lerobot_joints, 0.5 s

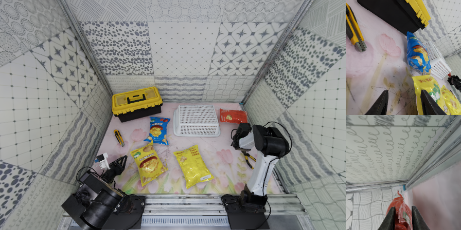R joints -12 126 47 65 35 97, 461 -488 51, 68 -71 -21, -16 13 -98, 22. L joints 60 72 5 7 75 11, 216 352 74, 90 -38 -22, -11 -68 73, 48. Camera -41 61 799, 63 0 -78, 0 -100 0
{"right_j1.pos": -11.9, "right_j2.pos": 125.6, "right_j3.pos": 47.3, "right_j4.pos": 65.0, "right_j5.pos": 34.7, "right_j6.pos": 97.0, "right_grip.pos": 24, "left_j1.pos": 59.8, "left_j2.pos": 72.3, "left_j3.pos": 4.9, "left_j4.pos": 7.0, "left_j5.pos": 75.5, "left_j6.pos": 11.3, "left_grip.pos": 52}

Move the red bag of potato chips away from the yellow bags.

{"right_j1.pos": -11.9, "right_j2.pos": 125.6, "right_j3.pos": 47.6, "right_j4.pos": 65.0, "right_j5.pos": 34.7, "right_j6.pos": 97.0, "right_grip.pos": 12, "left_j1.pos": 59.8, "left_j2.pos": 72.3, "left_j3.pos": 4.9, "left_j4.pos": 7.0, "left_j5.pos": 75.5, "left_j6.pos": 11.3, "left_grip.pos": 52}
